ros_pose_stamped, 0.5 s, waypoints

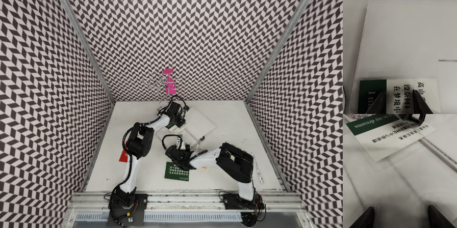R 308 15 35, 83 -1 -56, 4 -100 8, 65. L 490 -4 57, 41 -48 -78, -76 -65 0, 36. Camera -108 61 881, 63 1 -78, 0 -100 -1
right_pose: {position: {x: 0.3085, y: 0.0145, z: 0.0349}, orientation: {x: 0.883, y: 0.036, z: 0.466, w: 0.026}}
right_gripper: {position: 0.0650}
left_pose: {position: {x: 0.4902, y: -0.0037, z: 0.0570}, orientation: {x: 0.855, y: -0.397, z: 0.305, w: 0.139}}
left_gripper: {position: 0.0359}

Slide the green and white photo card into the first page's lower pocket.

right_pose: {position: {x: 0.2972, y: 0.0218, z: 0.0237}, orientation: {x: 0.896, y: 0.066, z: 0.440, w: 0.015}}
left_pose: {position: {x: 0.4875, y: -0.0018, z: 0.0931}, orientation: {x: 0.843, y: -0.405, z: 0.326, w: 0.140}}
left_gripper: {position: 0.0373}
